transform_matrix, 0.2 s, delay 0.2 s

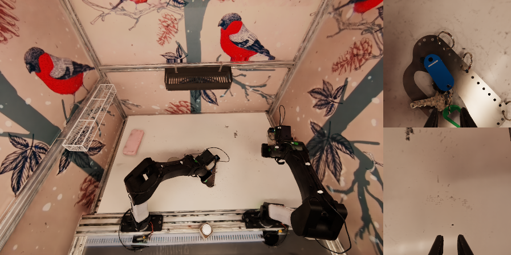R 289 -346 171, 45 -6 -89, -14 -99 0, 17. L 237 -30 39, 21 -33 -92, -84 -55 0, 22. Camera -125 49 899, 63 0 -77, -2 -100 -2
right matrix: 0.882 -0.139 0.449 0.289 -0.124 -0.990 -0.064 -0.346 0.454 0.001 -0.891 0.171; gripper: 0.017
left matrix: 0.503 -0.837 0.215 0.237 -0.769 -0.547 -0.331 -0.030 0.394 0.001 -0.919 0.039; gripper: 0.022

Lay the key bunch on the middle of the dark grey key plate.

right gripper: 0.018
left matrix: 0.500 -0.837 0.221 0.215 -0.768 -0.547 -0.334 0.003 0.401 -0.003 -0.916 0.110; gripper: 0.023
